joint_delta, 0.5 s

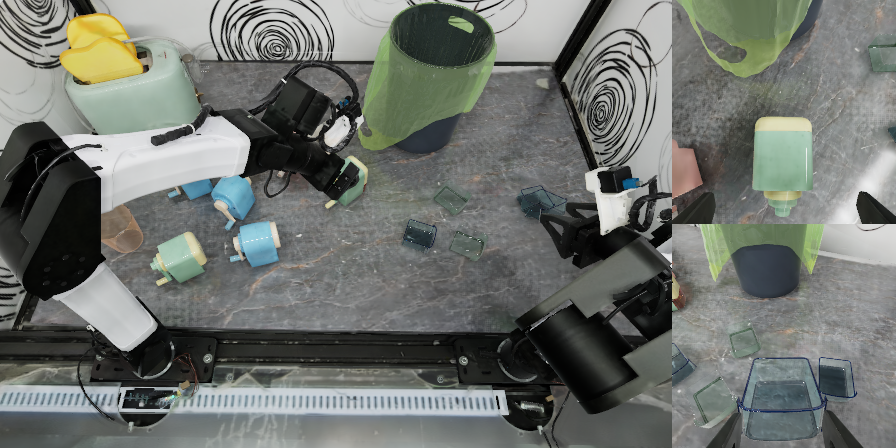R joints -61 62 34 -55 -62 -78, 209 -371 138, 80 38 -47, 41 -91 -5, 53. L joints -41 96 65 -21 4 4, 323 2 119, 42 -46 -78, -74 -68 1, 92. Camera -129 -1 703, 49 0 -87, 1 -100 0

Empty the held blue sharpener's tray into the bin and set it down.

R474548414582472417496 L499502507511496496501
